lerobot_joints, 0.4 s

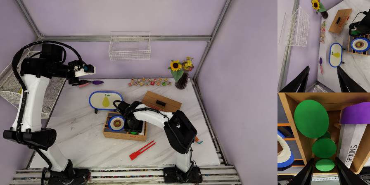R joints 48 107 79 -61 0 55, 228 -41 81, 1 1 -100, -12 -99 -1, 51. L joints -6 103 134 -82 29 81, 385 177 398, 51 -54 -67, -81 -5 -58, 64. Camera -125 -61 881, 63 -2 -77, -2 -100 0
{"right_j1.pos": 47.6, "right_j2.pos": 106.8, "right_j3.pos": 79.3, "right_j4.pos": -60.6, "right_j5.pos": 0.3, "right_j6.pos": 54.7, "right_grip.pos": 55, "left_j1.pos": -6.5, "left_j2.pos": 102.8, "left_j3.pos": 134.1, "left_j4.pos": -81.9, "left_j5.pos": 28.9, "left_j6.pos": 80.9, "left_grip.pos": 69}

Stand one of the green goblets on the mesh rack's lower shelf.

{"right_j1.pos": 47.4, "right_j2.pos": 107.2, "right_j3.pos": 79.7, "right_j4.pos": -61.0, "right_j5.pos": -0.3, "right_j6.pos": 54.5, "right_grip.pos": 47, "left_j1.pos": -6.5, "left_j2.pos": 102.8, "left_j3.pos": 134.1, "left_j4.pos": -81.9, "left_j5.pos": 28.9, "left_j6.pos": 80.9, "left_grip.pos": 71}
